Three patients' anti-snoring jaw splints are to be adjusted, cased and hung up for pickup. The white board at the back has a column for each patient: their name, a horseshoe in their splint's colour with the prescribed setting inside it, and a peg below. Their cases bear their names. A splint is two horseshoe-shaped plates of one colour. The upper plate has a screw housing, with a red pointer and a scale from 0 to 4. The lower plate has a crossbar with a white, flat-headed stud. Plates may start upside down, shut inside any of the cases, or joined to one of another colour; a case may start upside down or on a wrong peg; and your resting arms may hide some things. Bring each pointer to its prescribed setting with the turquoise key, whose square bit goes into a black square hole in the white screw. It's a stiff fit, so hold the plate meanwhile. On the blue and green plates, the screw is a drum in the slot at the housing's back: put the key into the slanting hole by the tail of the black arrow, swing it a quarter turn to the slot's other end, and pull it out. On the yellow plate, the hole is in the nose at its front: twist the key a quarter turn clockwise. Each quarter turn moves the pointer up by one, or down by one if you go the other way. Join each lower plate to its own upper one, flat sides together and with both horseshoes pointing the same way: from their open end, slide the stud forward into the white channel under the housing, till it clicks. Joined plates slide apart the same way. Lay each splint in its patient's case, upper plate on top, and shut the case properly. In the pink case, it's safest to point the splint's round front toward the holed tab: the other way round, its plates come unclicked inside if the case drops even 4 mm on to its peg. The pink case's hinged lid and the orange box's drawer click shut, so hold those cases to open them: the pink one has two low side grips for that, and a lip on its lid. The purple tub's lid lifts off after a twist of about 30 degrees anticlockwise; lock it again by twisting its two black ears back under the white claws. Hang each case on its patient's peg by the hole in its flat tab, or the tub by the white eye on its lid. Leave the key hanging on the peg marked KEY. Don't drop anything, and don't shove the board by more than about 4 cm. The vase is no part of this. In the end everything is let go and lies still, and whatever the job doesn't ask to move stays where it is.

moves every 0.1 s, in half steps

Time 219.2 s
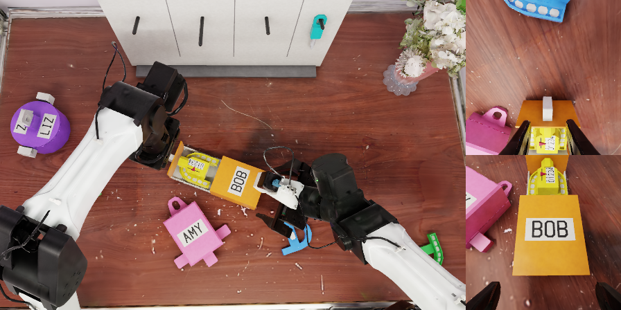C576 R520699278433569526535499594095 L465697298500600500533500594036

hold
hold
hold
hold
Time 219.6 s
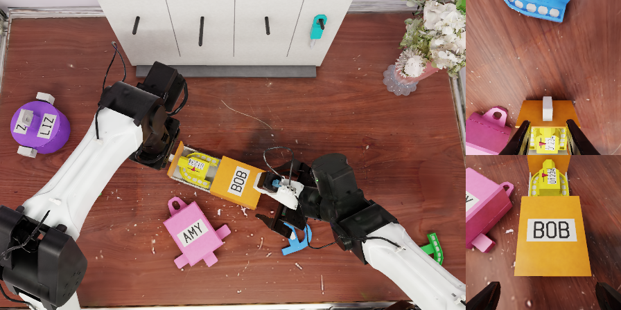C576 R519699278432569525535500594095 L465697298500600500533500594036

hold
R500504502 L500504500
R498504501 L500506500
R490510506500500500500 L502514500
R485510509 L502520500500502500500
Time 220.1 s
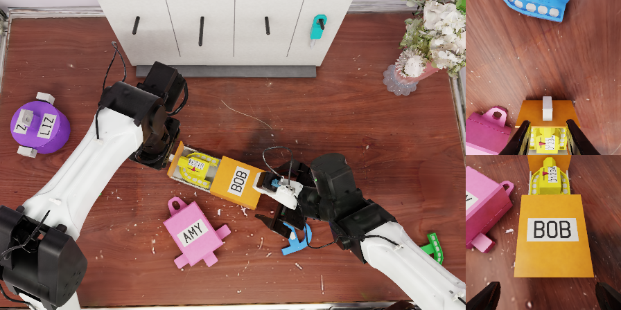C576 R519700278432569524534501594095 L465697298500600500533500594036

R478514513504498501500 L502530500
R473514518 L502538500
R477508519506498501500 L501530502
R479506517 L503530505
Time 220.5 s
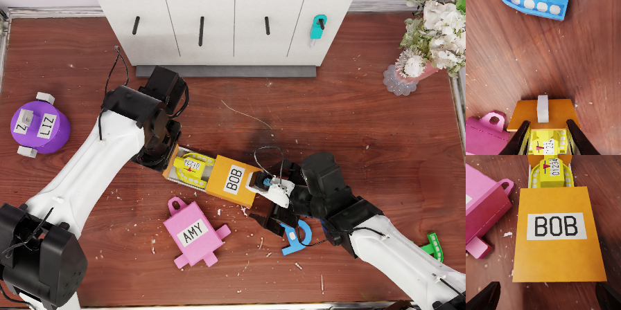C576 R516703278431569522533502595095 L465700298500600500534500594036

R481504518506500501500 L503532503
R481504518506500501500 L502536500
R484502514 L500534498
R486502513 L500534500
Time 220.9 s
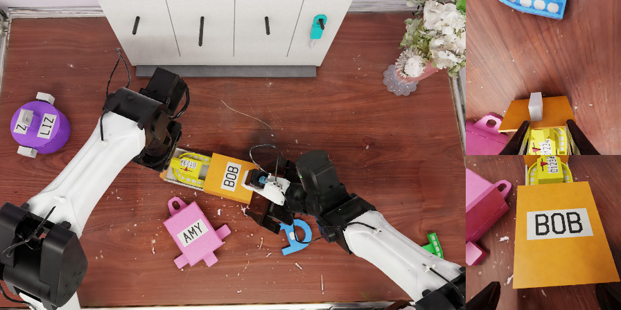C576 R514705280431569522532501595095 L465701298500600501534499594036

R484504513 L500536500
R484506513 L500538500
R485504511 L500538500
R485502509 L500538502
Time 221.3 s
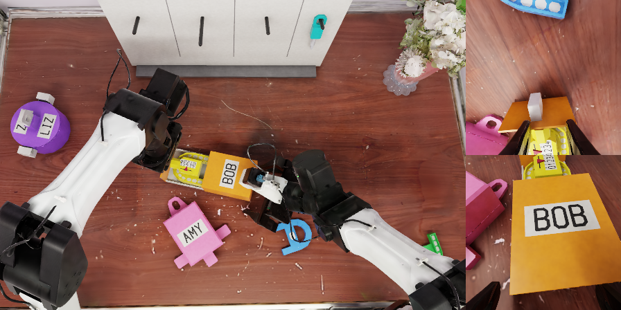C576 R513706281432569523533501594095 L465702297500600501534499594036

R486498507 L500540500
R486498507 L500540500
R486496505 L500540500
R486494505 L500540500
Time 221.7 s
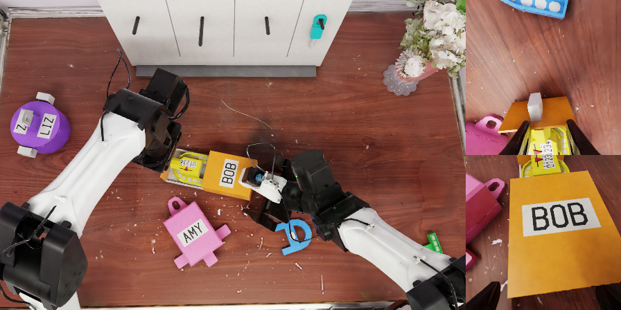C576 R513707281432569524534501594095 L465702297500600501534499594036

R487494503505498503500 L500540500
R487494503505498503500 L500540500
R487494503503498503460 L500540500498500501464
R492494500503498503460 L500540500498500501464
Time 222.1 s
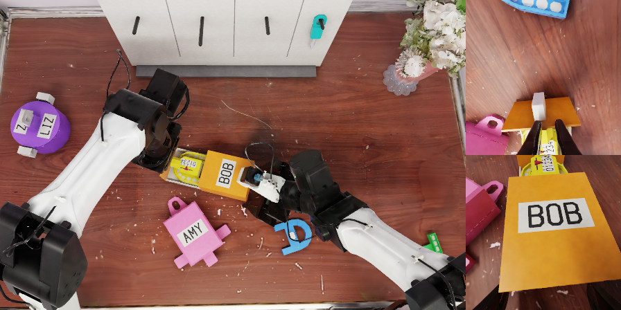C576 R512707282432569525534499594067 L465702297500600501534499594007

R494496499501498502460 L500540502498500501485
R499498498500498502460 L501540502
R500498498500498500460 L501540502
R502500499500500500472 L500538500
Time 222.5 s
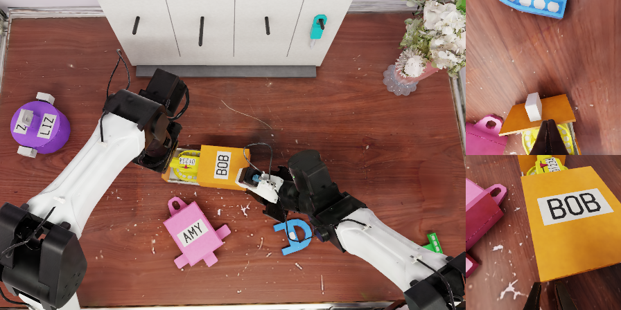C576 R511706281431568524533500594006 L465702298501600502534498594000

R502500500500500500488 L499540498
L497540497
L497540495495500503500
L497540495495500503500
L497540495495500503500
L497540495495500503500
L497540495495500503500
L497540495495500503500
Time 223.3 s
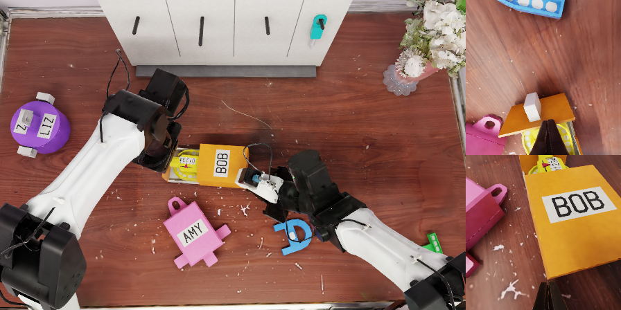C576 R511706281431568524533500594000 L465701298501600502534498594000

L497540495493500502500
L497540495493500502500
L497540495493500502500
L499540496495500503500
R502500500500500500540 L499540498495500503536
R502500500500500500540 L499540498495500503536
R500502500500500498540 L496540493493500504524
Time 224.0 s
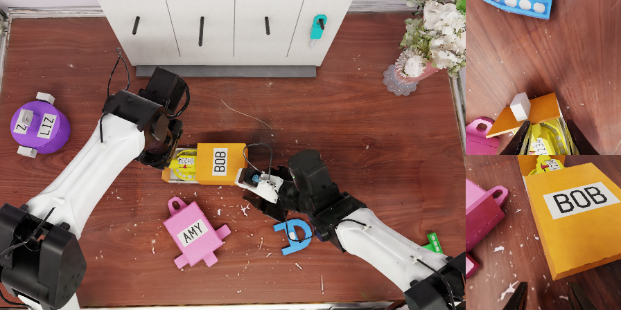C576 R510706281430567524532499595042 L466702300502600506534494594035

R502504499499500498540 L492540482486500505500
R502504499499502498540 L492540482486500505500
R504504499499502498530 L492540482486500505500
R502504499499502498514 L492540482486500505500
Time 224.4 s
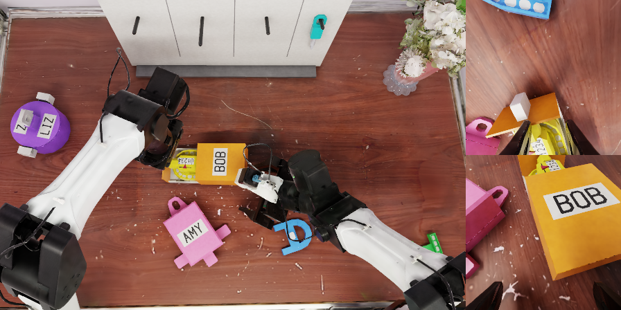C576 R510706281430567524532499595090 L466702300502600506534494594035

R504504499499502498506 L492540482486500505500
R504504499 L492540482486500505500
R504504499 L492540482486500505500
R504504499 L492540482486500505500
R509496496 L492532482486500505500
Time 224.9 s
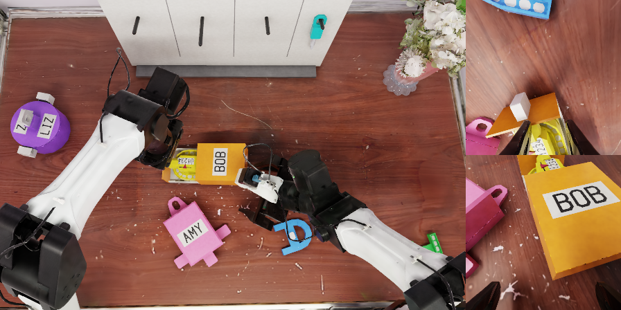C576 R511706281430567525532499595095 L466702300502600506534494594035

R516490494 L492522482486500505500
R532472488 L492500482486500505500
R546454483 L492478482486500505500
R545456478 L495474486491500504500
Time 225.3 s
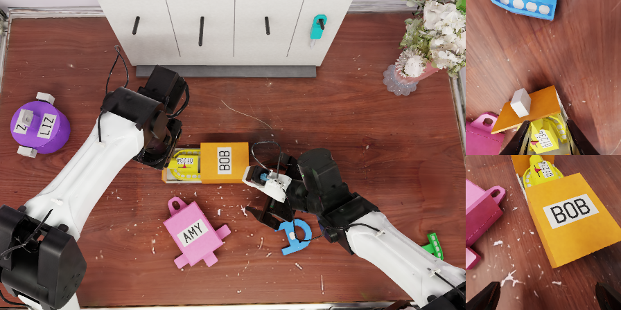C576 R514702282431568527535498594095 L466700299501600504534496594035

R534472472496496501500 L497476489491500504500
R520498470492494498500 L497490489493500502500
R511508472492494500500 L498496493493500502500
R506508477494494500500 L498504493
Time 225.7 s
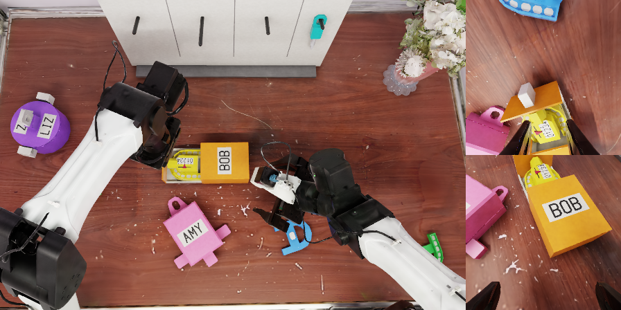C576 R518699280432568527535498594095 L465696298500600502534498594035

R503504482496494501500 L499504496
R502500484498494501500 L500506498
R502500486 L500506500
R501498490 L502506500
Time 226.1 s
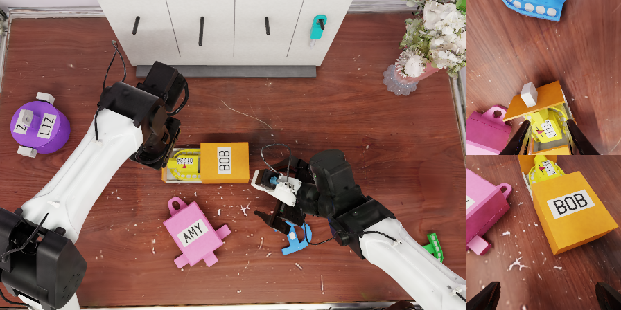C576 R519699279431568525533499594095 L465696298500600501534499594035

R500498494 L502506500
R499500496 L500506500
hold
hold
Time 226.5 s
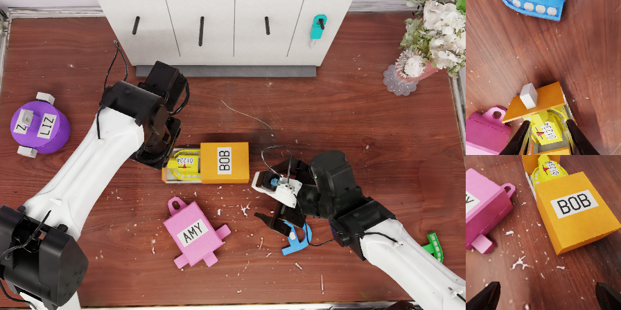C576 R519699278431568524532500595095 L465697298499600500534500594035

hold
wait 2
R494498515500492500500 L493488496502490499500
R488498530500482498500 L488478491502480499500
R473498567500460498500 L474478481502456499500
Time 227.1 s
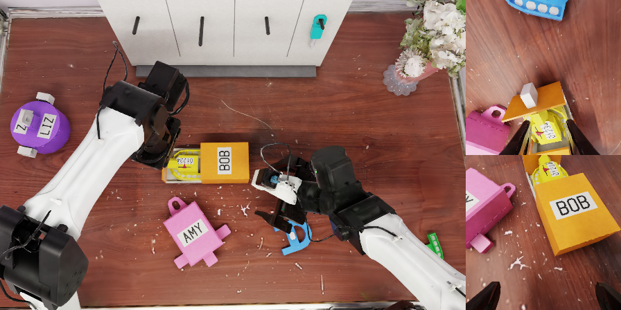C576 R518699281430568521528499596095 L465697297499600500531501595035

R457500594500440498500 L458480469503436497500
R461502581500440500500 L458490469505436495500
R473508543498446501500 L463500482509442496500
R487512493493464502500 L480500499512462495500
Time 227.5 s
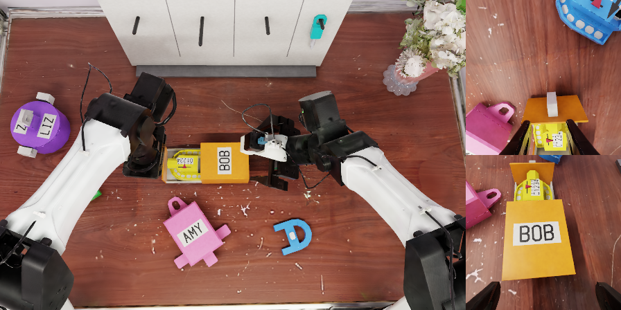C576 R512697297427568506504495600095 L460697291499600498505502600035

R495512480491476502500 L492498506509476496500
R499514479492488500500 L496490509509486496500
R499512489492494500500 L494486509509490496500
R497510495494496500500 L494486507509492498500
